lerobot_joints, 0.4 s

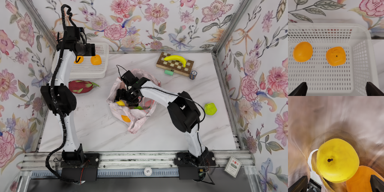R joints 44 122 95 -40 -25 53, 303 89 85, -4 55 -84, -8 -84 -54, 87. L joints 0 132 132 -50 0 -1, 594 302 201, 64 1 -77, 1 -100 0, 85. Camera -89 -37 931, 46 0 -89, -1 -100 -1
{"right_j1.pos": 43.9, "right_j2.pos": 121.5, "right_j3.pos": 94.6, "right_j4.pos": -39.7, "right_j5.pos": -24.8, "right_j6.pos": 53.2, "right_grip.pos": 92, "left_j1.pos": -0.5, "left_j2.pos": 131.8, "left_j3.pos": 131.9, "left_j4.pos": -50.0, "left_j5.pos": -0.3, "left_j6.pos": -0.7, "left_grip.pos": 89}

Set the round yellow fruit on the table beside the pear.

{"right_j1.pos": 44.7, "right_j2.pos": 126.7, "right_j3.pos": 95.1, "right_j4.pos": -34.8, "right_j5.pos": -28.2, "right_j6.pos": 55.2, "right_grip.pos": 93, "left_j1.pos": -0.5, "left_j2.pos": 131.5, "left_j3.pos": 130.9, "left_j4.pos": -51.3, "left_j5.pos": -0.3, "left_j6.pos": -0.7, "left_grip.pos": 90}
